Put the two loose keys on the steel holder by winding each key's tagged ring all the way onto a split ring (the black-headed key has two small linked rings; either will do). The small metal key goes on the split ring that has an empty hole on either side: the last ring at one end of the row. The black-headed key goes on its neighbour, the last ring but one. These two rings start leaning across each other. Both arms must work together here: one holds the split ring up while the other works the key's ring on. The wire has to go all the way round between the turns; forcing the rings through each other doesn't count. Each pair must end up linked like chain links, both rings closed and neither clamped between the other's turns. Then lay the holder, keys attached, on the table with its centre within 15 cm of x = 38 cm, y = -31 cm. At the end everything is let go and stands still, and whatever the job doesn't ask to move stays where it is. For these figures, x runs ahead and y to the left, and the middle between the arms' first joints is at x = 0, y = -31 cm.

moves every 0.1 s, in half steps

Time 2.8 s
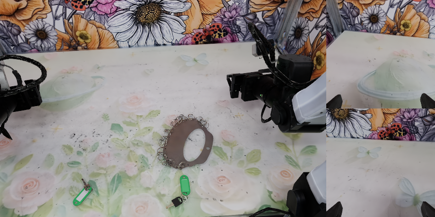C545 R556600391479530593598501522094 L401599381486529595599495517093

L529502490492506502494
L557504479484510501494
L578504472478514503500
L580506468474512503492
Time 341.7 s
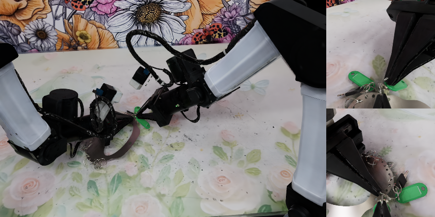C545 R480616365419557513526516595002 L478618363579534551555496417002

R503496510 L510494497
R504496508 L510494497
R504496508 L510494499
R504496508 L510494499
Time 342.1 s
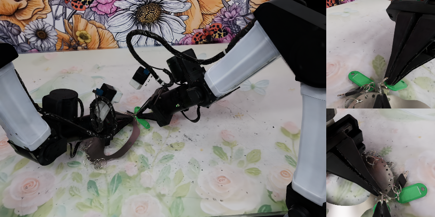C545 R480616365419557513525515596002 L478618363579534551555496417002

R502496506 L510494499
R502496506 L510494499
R500496504 L510494499
R500498504 L510494497
R500498504 L510494499
R500498504 L510494497
R500496504 L510494497
R500498504 L510494497
R500498504 L510494497
L510494499
L510494499
R500498504 L510494499
R502498504 L510494497
R502498504 L510494497
R504500506 L510494497
R506500506 L510494499
R506500506 L510494499
R504500506 L510494499
R504500506 L510494497
R504500506 L510494497
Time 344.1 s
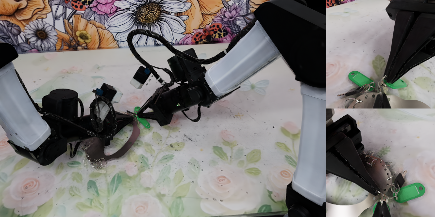C545 R480616366418556513526515596002 L478618363579534551555496417002

R504500506 L510494497
R504500506 L510494497
R504500506 L510494497
R504500504 L510494497
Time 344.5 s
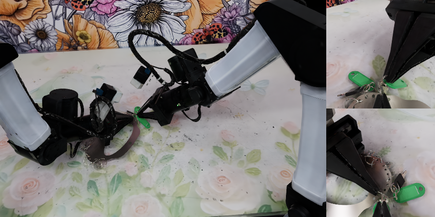C545 R480616366418556513525515596002 L478618363579534551555496417002

R504500504 L510494497
R504500504 L510494497
R502500504 L508494496
R502500502 L508494496
L508496494
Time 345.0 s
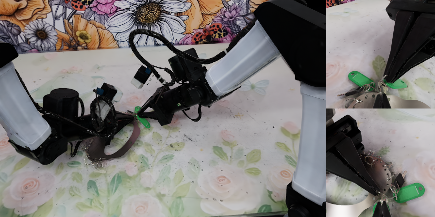C545 R480616366418556513525515596002 L478618364579534551555496417002

L506496494
L506496494
L506498494
L506496494
L506496494
L506498494
L506496494
L506496494
R502502500496504502500 L506498494
R502502498490508503500 L504498496
R502502498482510505500 L504498496500502500500
R502502496473514509500 L504498496
R504504494467516510500 L502498496
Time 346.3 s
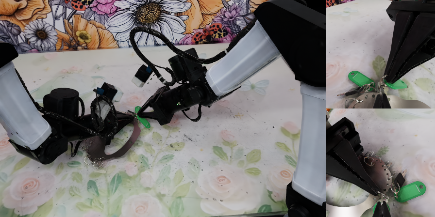C545 R480616366418556513529521593002 L478618364579534551555496417002

R504504494461516512500 L502498496
R504506492457516514500 L502498496
R506508492455516514500 L502498496
R506508492455514512500 L500498494
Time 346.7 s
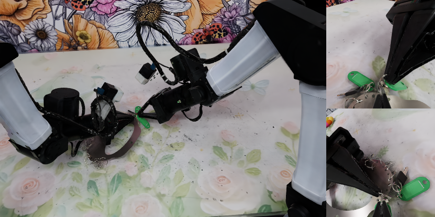C545 R480616366416553510534538586002 L478618364579534551555495417002

R506510492455514510500 L500498494
R504510492460512508500 L500498494
R504510494464510508500 L500498494
R504510494472506504500 L500498494
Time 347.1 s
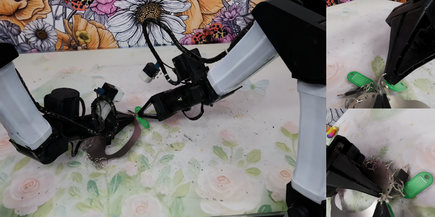C545 R481615366414551507537552577002 L479618364579534551555495417002

R504512494480504503500 L500498496
R504512494484502501500 L500498494
R504512494488502499500 L500498496
R504512494490500499500 L500498496
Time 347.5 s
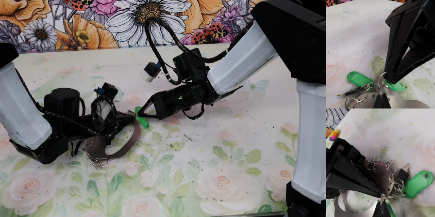C545 R481615366414550506537555575002 L479618364579534551555495417002

R504514494490500499500 L500498496
R504514494492500500500 L500498496
R504514492492500498500 L500498494
R504512492494500496500 L500498494
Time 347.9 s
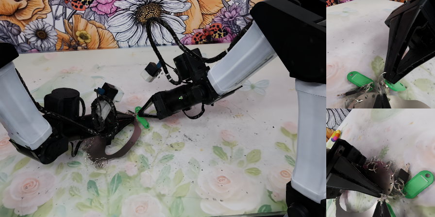C545 R481615366413549505536557574002 L479618364579534551555495417002

R504512494494500496500 L500498496
R504512492494500496500 L500498496
R504512492 L500498496
R504512492 L500498496
R504512494 L500498496
R504508492504498494500 L500496496
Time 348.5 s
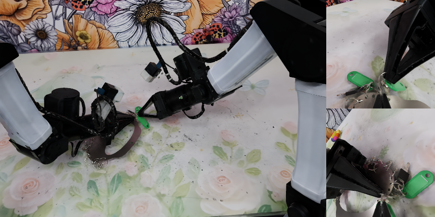C545 R481615366413549505536557573002 L479618364579534551555495417002

R502504492512496493500 L500494496
R500498492523492491500 L500492496
R498494492531490488500 L500488496
R499488490539488486500 L500484498
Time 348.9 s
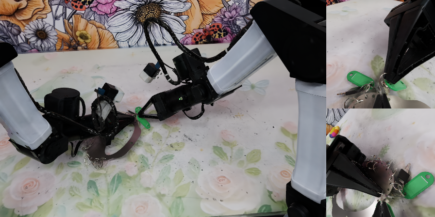C545 R481616366414551505535551578002 L479618363579535550555495417002

R496482492545486484500 L500482498
R496478492547484485500 L500478498
R496474492549482487500 L500474500
R496472492545482488500 L500472502
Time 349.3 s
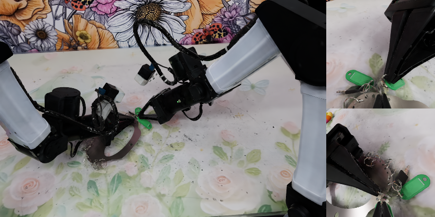C545 R481616365418557508534535588002 L479618362579537549555494416002

R494470494540482492500 L500470504506498496500
R494470496532486496500 L500470506508498496500
R494470498524490499500 L498470508508498496500
R492470498518494503500 L497470510510498495500
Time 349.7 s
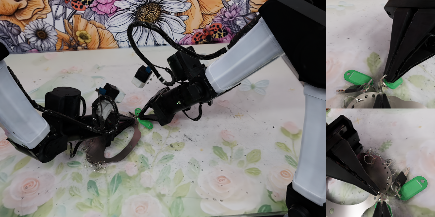C545 R481616364420560509530526592002 L479618362579538548554493416002

R492470498516494503500 L497470510510498495500
R492468500516496503500 L497470512510498495500
R492468500514496505500 L497470512510498495500
R494472500512498505500 L497472512510498497500
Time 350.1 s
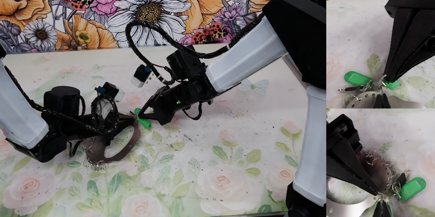C545 R481615364421560511530522593002 L479617362579537548554493416002

R492478500510496505500 L497478510510498497500
R492486498506496504500 L498488508508498498500
R494492496502496504500 L498492508
R494494496 L500496506
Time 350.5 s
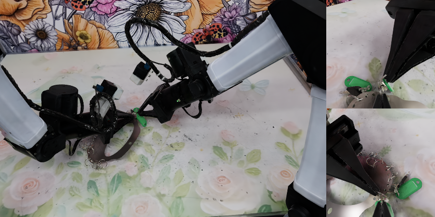C545 R481613364420559513529519594002 L479615362579535550555494417002

R494496496 L500496506
R496498494 L500498506
R496498494 L500498504
R496498494 L500498504
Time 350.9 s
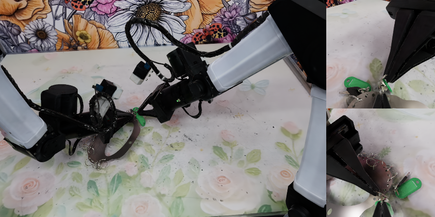C545 R481613365420559513529518594002 L479615362579535550555494417002

R496498494
R496500494
R496500494
R496498494
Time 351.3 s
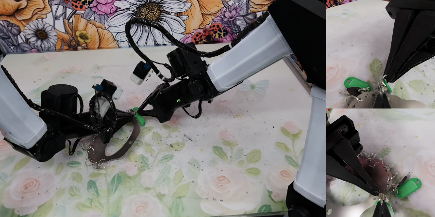C545 R481613365420559513529518594002 L479615362579535550555495416002

R498500496
R498500496
R498500496
R498500496
R498500496
R498500496
R498500496
R498500496
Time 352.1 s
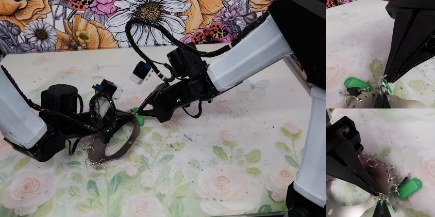C545 R480613365420558513528519594002 L479615363579535550555495416002

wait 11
R500504500
R500504502
R498506502
R498508502
R498510504
R500510506
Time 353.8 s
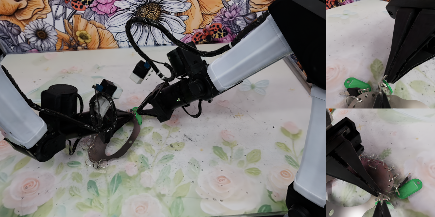C545 R480612365419558513528519594002 L478614363579534550555495417002

R500510506
R502512506
R504514506
R504514506 L502502496
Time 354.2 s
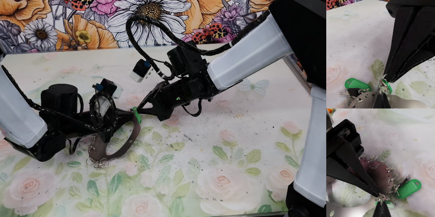C545 R480611366419557513528518594002 L479614363579534551555496417002

R506516506 L502502496
R510524505
R514532499494500496500 L492502508
R514536495492500494500 L489502509
